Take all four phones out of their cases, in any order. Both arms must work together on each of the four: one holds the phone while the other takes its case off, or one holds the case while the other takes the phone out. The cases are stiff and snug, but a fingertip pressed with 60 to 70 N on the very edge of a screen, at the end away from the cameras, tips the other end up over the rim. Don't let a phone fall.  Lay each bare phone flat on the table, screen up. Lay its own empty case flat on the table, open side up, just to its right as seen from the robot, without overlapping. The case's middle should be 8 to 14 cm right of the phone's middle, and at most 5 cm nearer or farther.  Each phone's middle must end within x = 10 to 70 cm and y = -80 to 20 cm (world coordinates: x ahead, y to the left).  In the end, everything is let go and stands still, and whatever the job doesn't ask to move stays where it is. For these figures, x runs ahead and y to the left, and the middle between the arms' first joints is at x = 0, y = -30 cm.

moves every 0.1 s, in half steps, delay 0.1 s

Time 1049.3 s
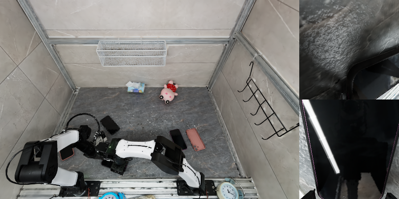C550 R464714308501600499532501595072 L431717318551584480581446477012

L505518476493504500500
L504524479497506502500
L503530482499506503500
L503536485499508503500
L503540485502508503500
L502544487503508505500
L501550490506510506500
L502552492506510506500
L500550493506510506500
L501546497509510507500
L501546497509510507500
L501546495509510507500
L501548495509510507500
L500548496509508507500
L501546497509508507500
L501546497510508506500
R500504500 L499546498509508507500
R502508499 L501546497509508507500
R502510499 L501546497509508507500
R504512500 L501546497509508507500
R508518498 L501546497509508507500
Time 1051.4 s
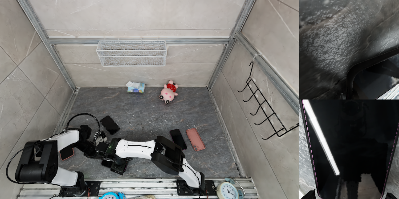C550 R464714308500600499532501595072 L432717318551584480581446477012

R512524497499500494500 L501546497509508507500
R516524495498500492500 L501546497509508507500
R516526495498500492500 L501548497509508507500
R518528494498500492500 L501548497509510507500
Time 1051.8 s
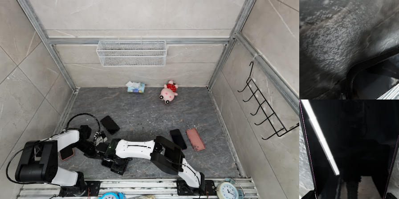C550 R464715308500600499532501595072 L432717318551584480581446477012

R520530495498500489500 L499546498509508507500
R520530495498500489500 L499546498509508507500
R520528495498500489500 L499546498509508507500
R520528495498500489500 L498546497509508507500
R520528495498500489500 L500546496509508507500
R520528495497500490500 L499546498509508507500
R520528495497500490500 L499546498509508507500
R520528495497500490500 L499546498509508507500
R519528493497500490500 L498546497509508507500
R522530494498500489500 L498546497509508507500
R524534493497500488500 L498546497509508507500
R526538494497500488500 L498546497509508507500
R528542493496500486500 L498546497509508507500
R528542493496500486500 L499546498509508507500
R528540493496500486500 L498546497509508507500
R528540493496500486500 L498546497509508507500
R528540493496500486500 L498546497509508507500
R528540493496500486500 L498548497509508507500
R528540493496500486500 L498548497509508507500
R528540493496500486500 L498546497509508507500
R528540493496500486500 L499546498509508507500
R528540493496500486500 L498548497509510507500
R528540493496500486500 L498552497510510508500
R528540493496500486500 L498552497510510508500
R528540493496500486500 L496554498510510508500
R528540493496500486500 L496554498510510508500
R528540493496500486500 L496554498510510508500
R528540493496500486500 L496554498510510508500
R528540493496500486500 L496554498510510508500
R528540493496500486500 L496554498510510508500
R528540493496500486500 L496554498510510508500
R528540493496500486500 L496554498510510508500
R528540493496500486500 L496554498510510508500
R528540493496500486500 L496554498510510508495
R528540493496500486500 L496554498510510508495
R528540493496500486500 L493556492509512511495
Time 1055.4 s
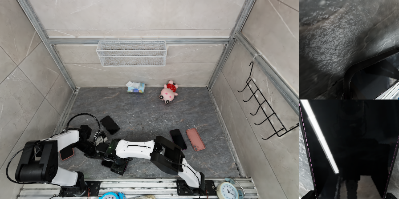C550 R464715308500600499532501595072 L432716318552583480580444478008

R528540493496500486500 L489558490508512514495
R528540493496500486500 L490552499512510512495
R528542493496500486500 L486554492508512514500
R528542493496500486500 L489554490507510512500
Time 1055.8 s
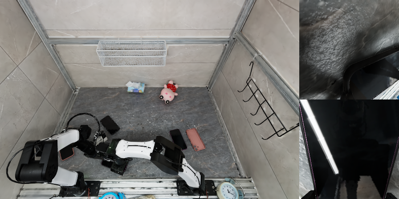C550 R464715308500600499532501595072 L432716318552583479580444477002

R528540493496500486500 L491548496509510511500
R528540493496500486500 L490550494509510511500
R528540493496500486500 L490550494509510511504
R528540493496500486500 L490550494509510511500
R528540493496500486500 L490550494509510511500
R528540493496500486500 L490550494509510511500
R528540493496500486500 L490550494509510511500
R528540493496500486500 L490550494509510511500
R528540493496500486500 L490550494509510511500
R528540493496500486500 L490550494509508511500
R528542493496500486500 L491534496505506509500
R528540493496500486500 L492518498504504507500
R528540493496500486500 L493520495503504505500
R528542493496500486500 L492522491501504506500
R528542493496500486500 L492524491502504508500
R528540493496500486500 L490524492502504508500
R528540493496500486500 L490524492502504508500
R528540493496500486500 L490524492501504506500
R528540493496500486500 L492524491501504506500
R528542493496500486500 L490524492502504508500
R528542493496500486500 L492524491502504508514
R528540493496500486500 L490524492501504506511
R528540493496500486500 L492522491501504506507
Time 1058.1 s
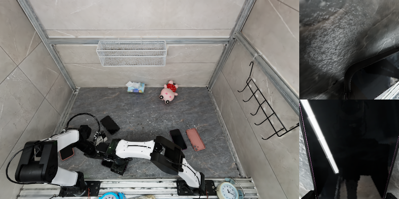C550 R464715308500600499532501595072 L431717318550584480581447476013

R528540493496500486500 L500518488
R528540493496500486500 L500518488
R528540493496500486500 L500518488
R528540493496500486500 L500518488
R528540493496500486500 L500518488
R528540493496500486500 L500518488
R528540493496500486500 L500518488
R528540493496500486500 L500518488
R528540493496500486500 L500518488
R528540493496500486500 L500518488
R528540493496500486500 L500518488
R528540493496500486500 L496502493500500500500
R528540493496500486500 L495484499500498500500
R528540493496500486500 L496484500502496499500
R528540493496500486500 L497484499501496497500
R528540493496500486500 L498490497
